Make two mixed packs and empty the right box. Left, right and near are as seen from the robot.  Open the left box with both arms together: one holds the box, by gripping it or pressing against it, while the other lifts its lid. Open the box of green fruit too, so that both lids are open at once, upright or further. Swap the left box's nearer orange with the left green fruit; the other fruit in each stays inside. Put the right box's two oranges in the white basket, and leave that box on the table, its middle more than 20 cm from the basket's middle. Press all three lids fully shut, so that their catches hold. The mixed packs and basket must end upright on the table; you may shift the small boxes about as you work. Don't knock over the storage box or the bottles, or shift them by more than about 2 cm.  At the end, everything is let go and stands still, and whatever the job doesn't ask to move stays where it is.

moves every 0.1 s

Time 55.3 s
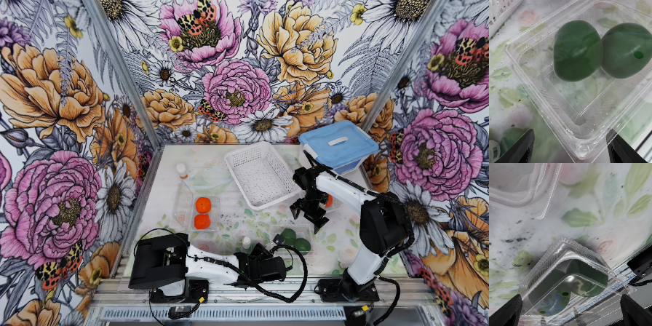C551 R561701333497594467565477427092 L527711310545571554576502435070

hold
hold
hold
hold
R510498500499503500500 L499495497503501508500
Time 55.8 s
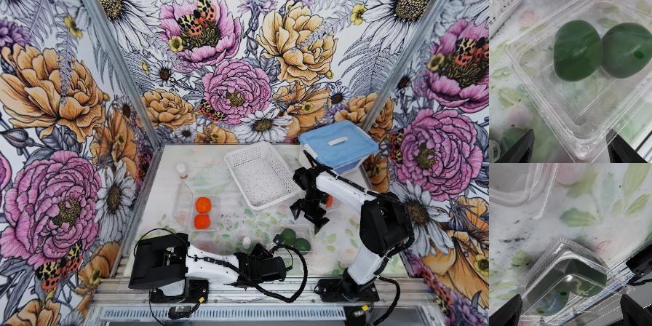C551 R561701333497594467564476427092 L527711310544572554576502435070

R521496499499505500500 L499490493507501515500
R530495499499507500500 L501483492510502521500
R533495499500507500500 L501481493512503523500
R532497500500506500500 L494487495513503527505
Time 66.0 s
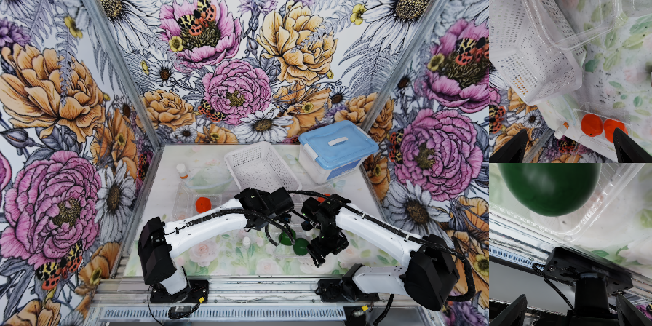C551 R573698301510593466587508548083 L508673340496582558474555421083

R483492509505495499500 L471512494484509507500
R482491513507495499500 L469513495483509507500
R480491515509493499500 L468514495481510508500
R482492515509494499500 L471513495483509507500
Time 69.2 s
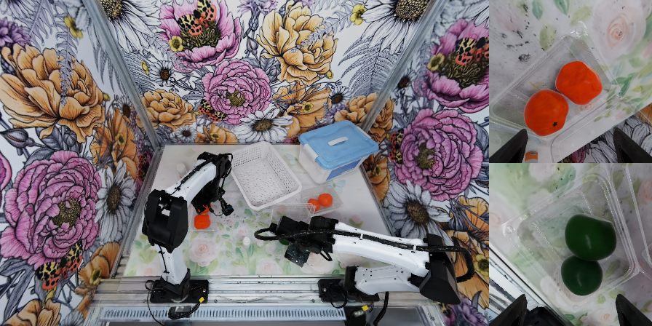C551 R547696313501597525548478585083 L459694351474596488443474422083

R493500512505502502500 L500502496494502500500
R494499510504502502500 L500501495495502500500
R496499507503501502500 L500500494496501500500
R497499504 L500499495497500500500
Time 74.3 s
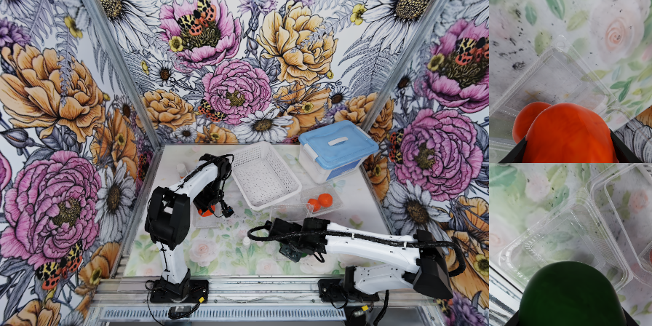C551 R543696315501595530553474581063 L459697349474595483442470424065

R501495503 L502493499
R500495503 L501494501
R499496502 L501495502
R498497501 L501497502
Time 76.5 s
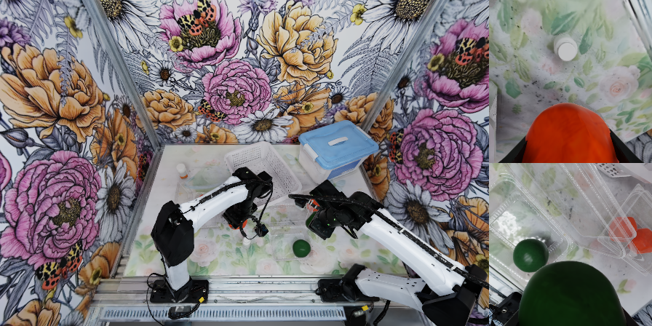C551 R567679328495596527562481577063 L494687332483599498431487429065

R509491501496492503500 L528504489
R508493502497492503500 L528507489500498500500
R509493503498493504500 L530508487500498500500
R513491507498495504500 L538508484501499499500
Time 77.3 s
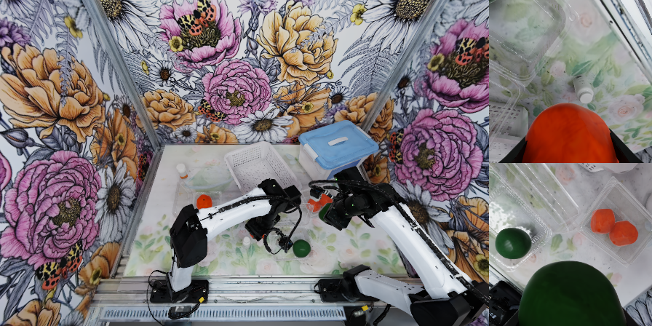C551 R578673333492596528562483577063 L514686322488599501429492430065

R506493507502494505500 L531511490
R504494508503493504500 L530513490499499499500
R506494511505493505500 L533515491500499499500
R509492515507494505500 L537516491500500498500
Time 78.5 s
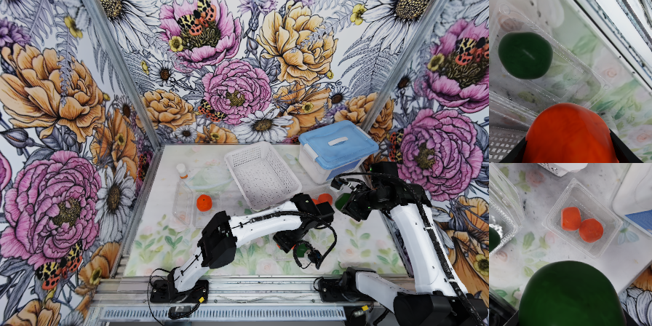C551 R593669340487591539562477575063 L537692315493600503426497433065

R499493511507494505500 L509516504
R500493511507495505500 L509516504
R499493510506495505500 L508516504
R496494509505495504500 L506514503
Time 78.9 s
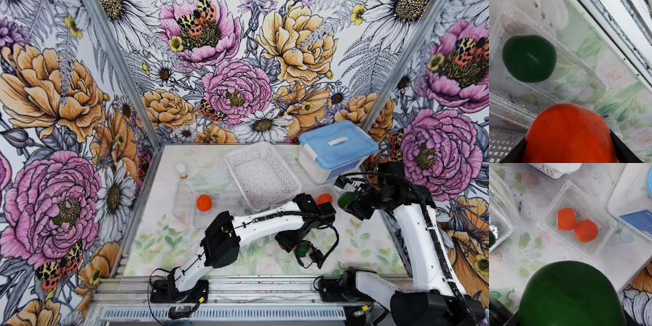C551 R595668341485590542562476575063 L539693316493600503426497433065

R494495508505495504500 L505513502
R493497508504495504500 L504512502
R493498507503496504500 L504512502
R493498507503496503500 L504512502
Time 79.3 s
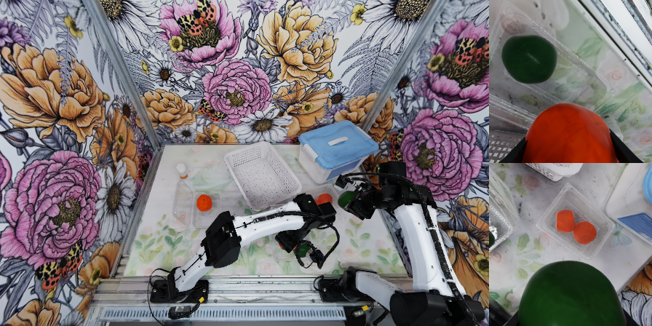C551 R595667342484589542561475575063 L539694316492600503426496433065

R494498507503497503500 L504511502
R495499506502497503500 L503507502
R496499504502498502500 L503502502
R497500502 L502499501
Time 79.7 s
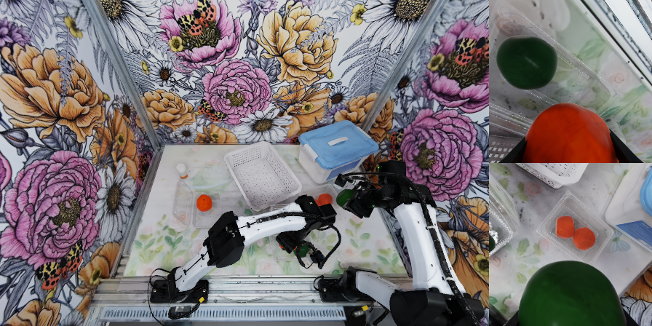C551 R593667343481588544560475576063 L540696316491600502426495433065

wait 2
R500501498
R500501498
R500501498
R500501498
R500502498
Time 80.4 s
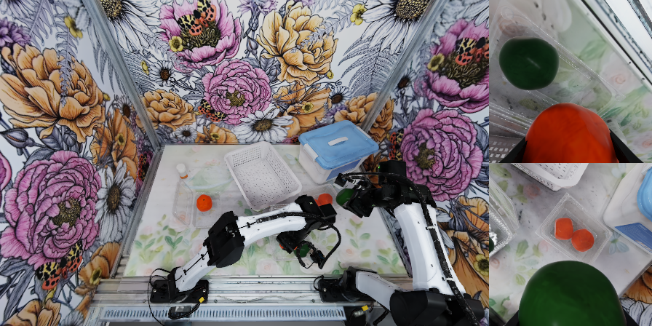C551 R593666344481587545560474576063 L540696316492600502426495433064

R500502498
R500502499
R501502499
hold
R487496502497502502500 L499510503501500499500
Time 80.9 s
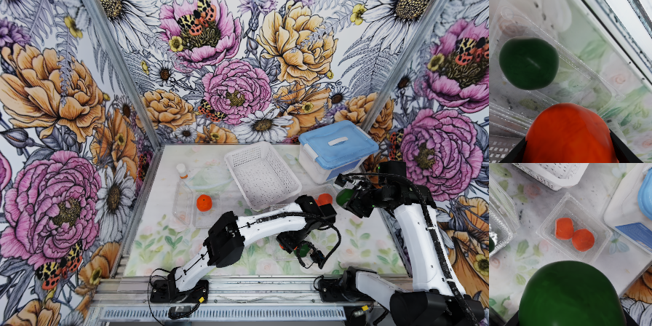C551 R593667343481587545560474576063 L540696316492600502426495433064

R472491505495503504500 L499521507502500499500
R469487507495504505500 L499523508503500499500
R471485509493506505500 L503521509503500497500
R475486509491506506500 L505520510504500495500
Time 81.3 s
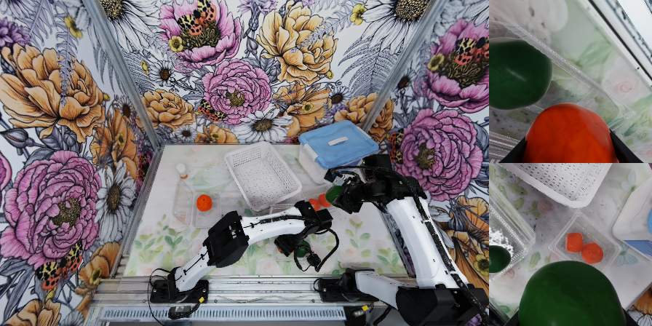C551 R582664346475588540559481578063 L539706316490599502426493433064

R475488509488504506500 L503521510503500496500
R473490508486502507500 L502519510503500496500
R472489504485502510500 L504515510504500496500
R469488501484502512500 L503515509503501497500
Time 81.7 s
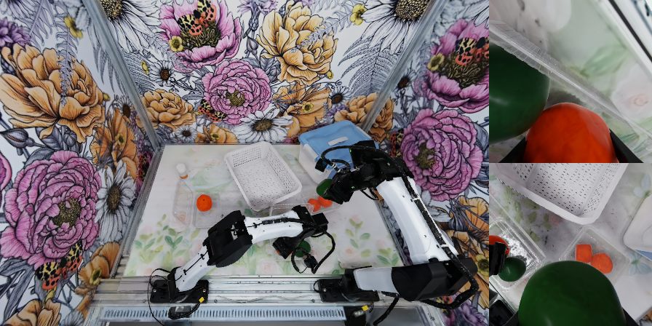C551 R574661350470591530560494579063 L539713316491600502426495433064

R464486497484503514500 L503512508503501497500
R459485495483503515500 L502511508503501498500
R456484493483505516500 L500508507
R454483492483507517500 L500504507
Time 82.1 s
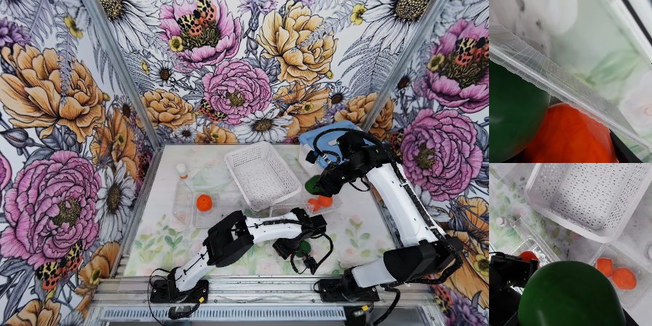C551 R562657351458589518561512578063 L539716317493600503426496433064

R464487492486508514500 L499502507
R463487492487509513500 L499502507502501500516
R461487493487510513500 L498502507502501500516
R460487495489509512500 L498501506502501500510
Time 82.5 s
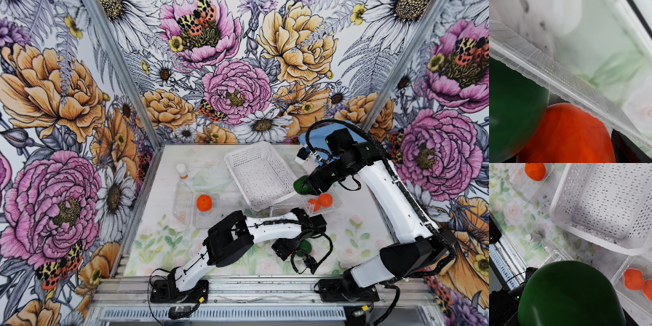C551 R550654348449585511563528572063 L540717317494600503426498433079

R457488497490510512500 L497496505
R455488500491511512500 L498489504
R453488502492512512500 L499484502
R452490503493512511500 L500475501
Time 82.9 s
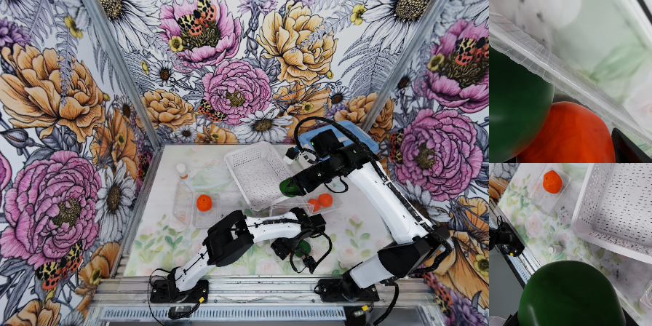C551 R539652346443582508565539565063 L539717318493600504426497433079

R451491504495512510500 L502467501
R450494504495512509500 L502462501
R451500505496511507500 L501458499
R452506507497511504500 L499456498
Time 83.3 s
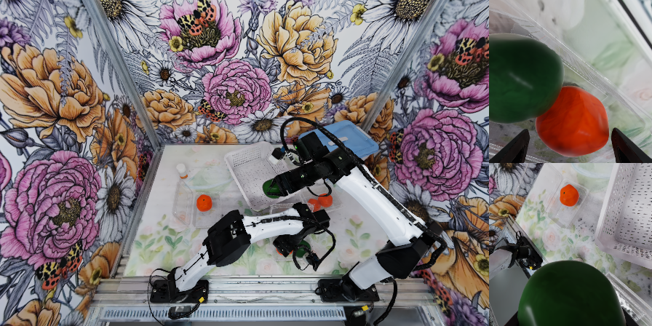C551 R522650343436577508566549557063 L541708319493600504426498433079

R453510508498511502500 L498454497
R454513509500510500500 L488464489501500496500
R456516509502509499500 L479473482503500491500
R457518510503508498500 L473480475504500487500
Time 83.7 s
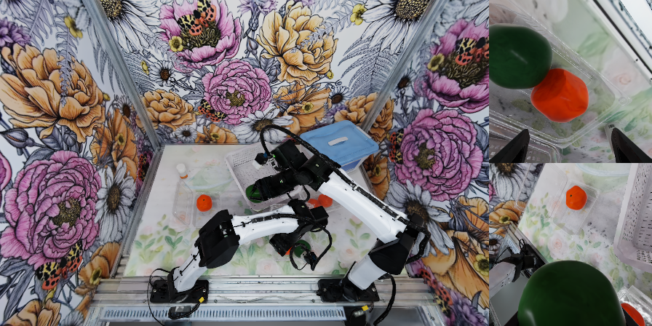C551 R508655341438578509569549553063 L534700316495600505426500433079

R470512511504507499500 L489483483504500487500
R470514512505506498500 L499490483507500490500
R469516512506505497500 L498499481509499495500
R463521510507503495500 L487506474511499500500
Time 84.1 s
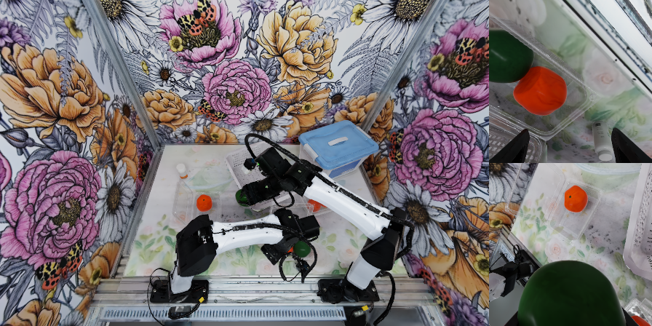C551 R499662341442581511573545552063 L529699309501599511424508435079

R468516509506503496500 L489500481510499500500
R469515510508502496500 L489494484508497498500
R470515512510501495500 L486493483505496498500
R465520511511500494500 L479496478503495499500
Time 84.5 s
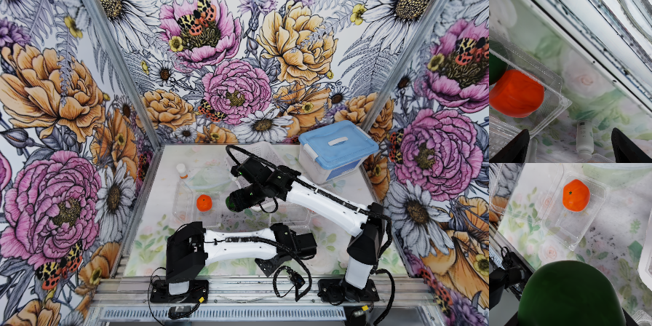C551 R492669340447584512574539554063 L524699303500599516424510436079

R471518510509500494500 L483496480502497499500
R473522508509500493500 L484496480500497497500
R473522510510500492500 L483496481499496495500
R470526510511499490500 L480497478498496494500
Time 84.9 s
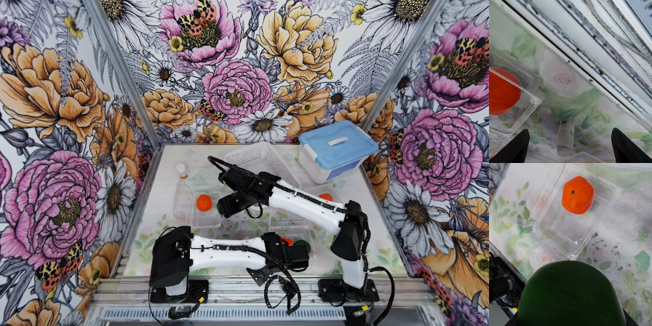C551 R482678340454588516576529559063 L516699296499599517425511435079

R476523508510499491500 L487496481498497494500
R477525505510500491500 L487496482499498493500
R478521506510502491500 L486498483499499493500
R475518508510502493500 L484498482499499493500
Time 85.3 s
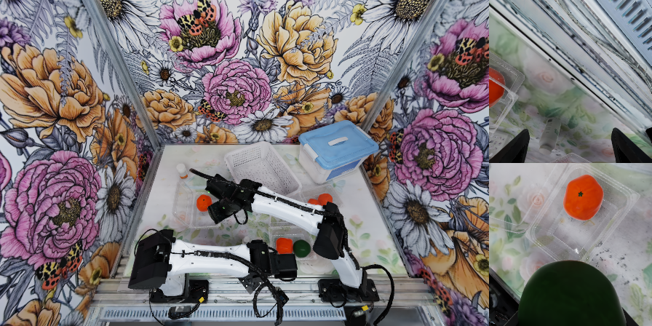C551 R473686340461590521576519562063 L509699291504598517425514435079

R477518507509503493500 L488497485500499493500
R487515506507503494500 L495497489500498494500
R493514510506504496500 L496497490499498494500
R496512511504503497500 L496497491498498494500
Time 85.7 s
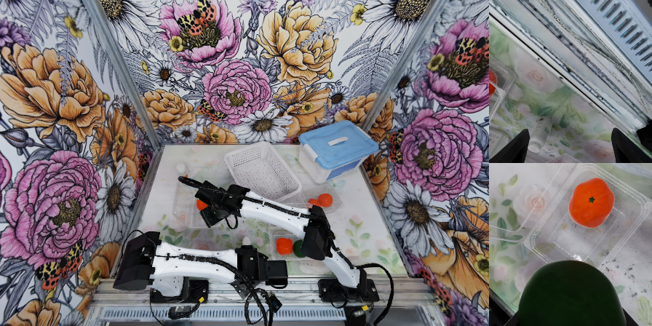C551 R468691340465590525576512563063 L505699288508598517426517435079

R495512512504503498500 L495496491498499494500
R493513511503503499500 L496496491498499494500
R493512510503502500500 L497496491498500495500
R492509511504502501500 L497497491498499495500
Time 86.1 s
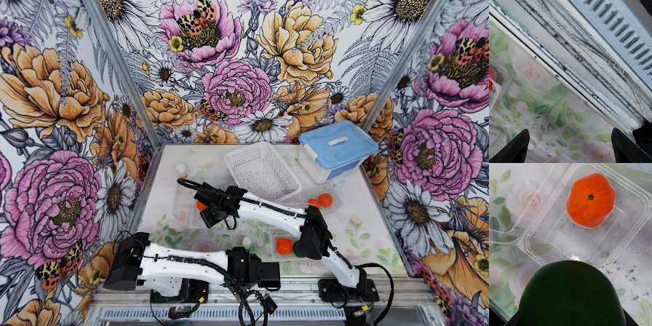C551 R468694341466591525577511563063 L503698287512598517427520435079

R491509511504502501500 L498497491497499495500
R491511510503502501500 L498498491497499495500
R493511509503502500500 L500498492497500496500
R494508509503502500500 L502498493498500497500
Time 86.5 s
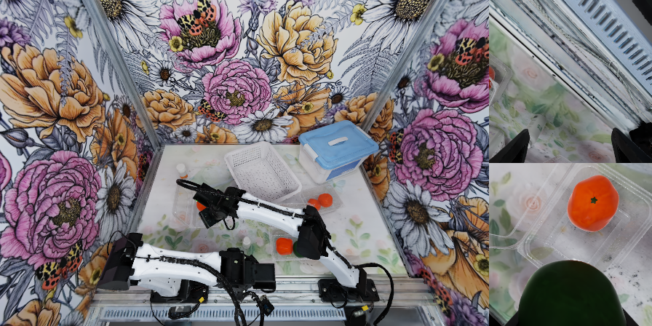C551 R466695341466590525577511563062 L501698286514598516427521435079

R495505508503502500500 L504498494498500498500
R495503508503502500500 L503499494
R495503508503502500500 L503499495
R495503508503502500500 L504499495
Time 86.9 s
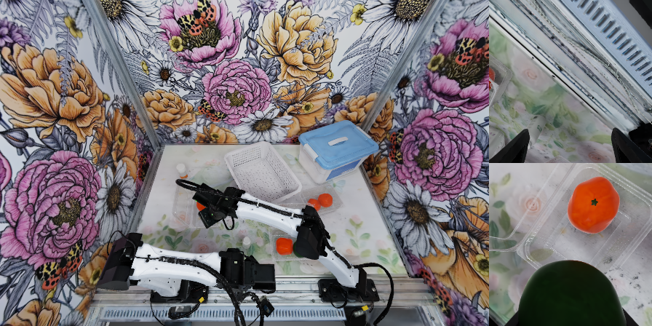C551 R466696342466590526577511563062 L501698285515598515427521435079

R497503507503502500500 L503499496
R499501505 L503499497
R499499503 L502499498
R499499502
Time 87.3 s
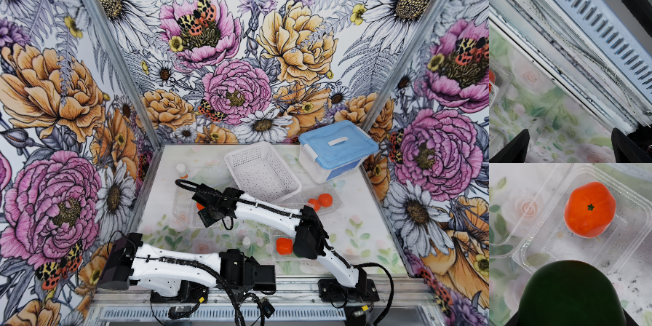C551 R465697343466590529578509562062 L502698284515598514428521434079

hold
hold
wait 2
R493513503
R486525507500500501500
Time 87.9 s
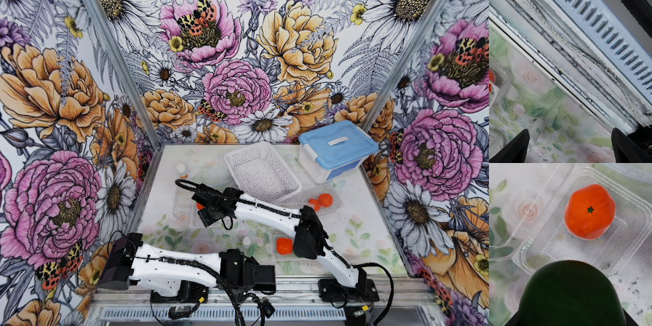C551 R464698344466589529578510562062 L502698284515598514428521434079

R485527507
R486530508
R486525509
R485520509501500503500
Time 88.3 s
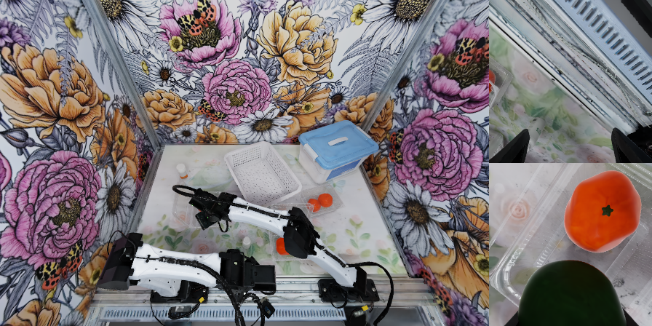C551 R460709346467590529578509562062 L502698284515598514428521434079

R488520508
R491519507
R491519507
R493517506
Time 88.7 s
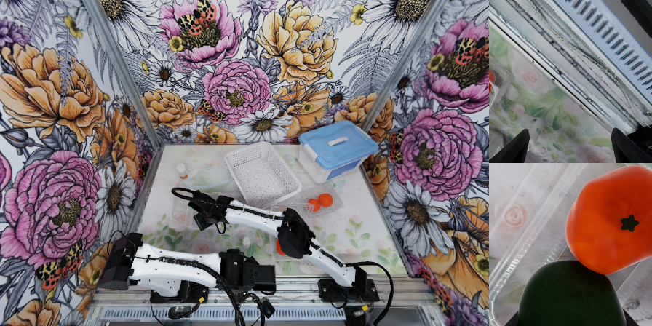C551 R457714347465589530578510562062 L502698284516598514428521434079

R495517505
R499514502
R501512501
R503511500499500498515
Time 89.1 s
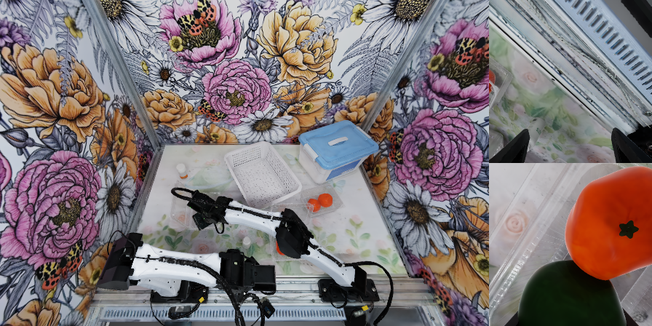C551 R455715348463588531578511562065 L502698284516598514428521434079

R503511500498500497515
R505511499498500497510
R505511499498500497500
R507511498498500497500
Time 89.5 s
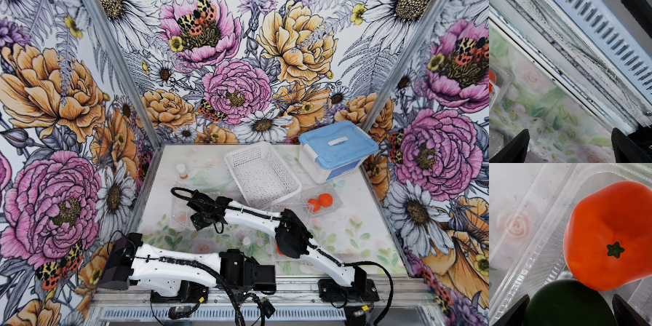C551 R454715349463587531578511562077 L502697284516598514428521434079

R506511498498500497500
R509502497498500497500
R512494496498500497500
R517481493498500497500
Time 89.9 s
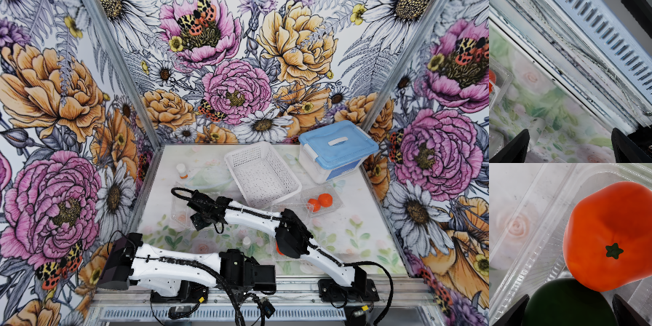C551 R454715349462587531578511562077 L502697284516598514428521434079

R522468490498500496500
R523455487498500497500
R520441487
R514435490501499504500
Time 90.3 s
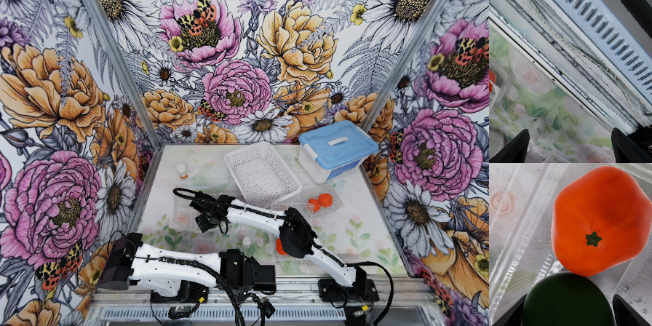C551 R462712345470591528579507561077 L502697284516598514428521434079

R517432491500500505500
R522435492498500505500
R521447493497500503500
R526453497496500503495
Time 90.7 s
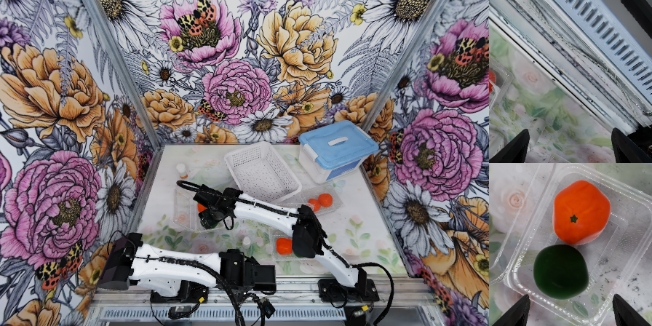C551 R468700344470592525579509561076 L502697284516598514428521434079

R530458499495500503495
R536460501493500503491
R537458503494499504491
R524462502496498505491
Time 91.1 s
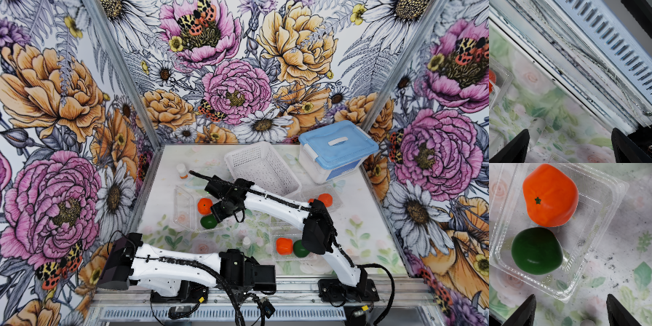C551 R480696346474595518581512557064 L502697284516598514428521434079

R521466500497497505491
R517470499497496505491
R519472498497496504491
R516470500499497504494
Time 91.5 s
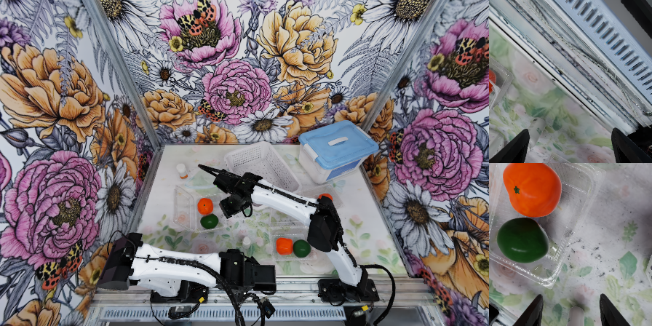C551 R486695347475596513582514556052 L502697284516598514428521434079

R513469501500498505491
R510471500500497505491
R509473500500497505492
R508474501500498505500
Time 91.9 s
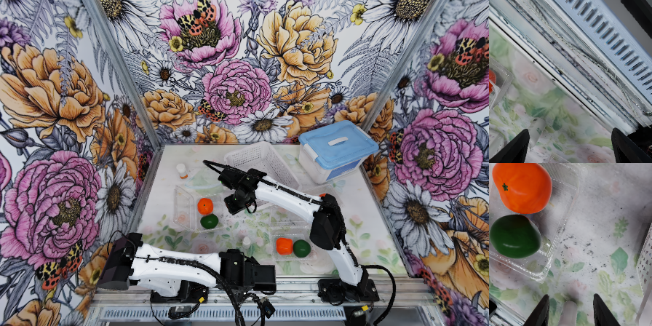C551 R490695349475596510582515556040 L502697284516598514428521434079

R508473501501498505500
R508472501501498506500
R508472501501497506500
R505472500501498506500
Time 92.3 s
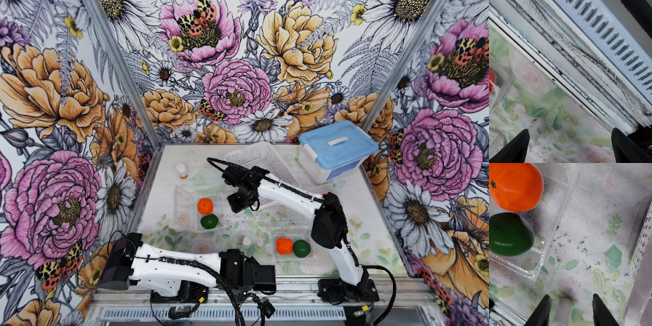C551 R492695350475597508582516555040 L502697284516598514428521434079

R502472499502498506500
R500473496503497505500
R499472496503497506500
R499472496503497505500
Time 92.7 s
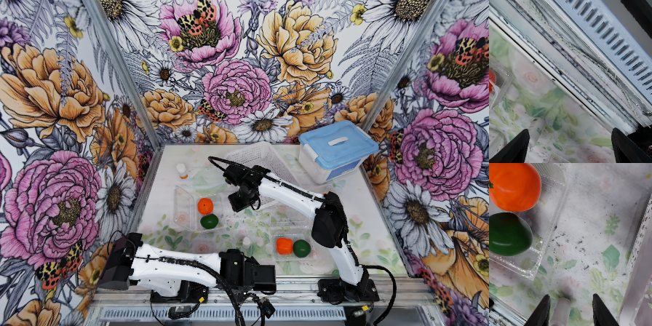C551 R493694350475597508582517555040 L502697284516598514428521434079

R499473496503498506500
R498475497503498505500
R498482498502499504500
R498493499
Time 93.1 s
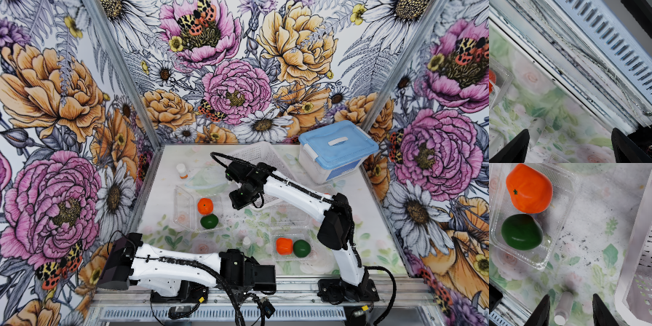C551 R493687350470595510580519557040 L502697284516598514428521434079

R498501500
R498502500
R498502501
R498502501
R498502501
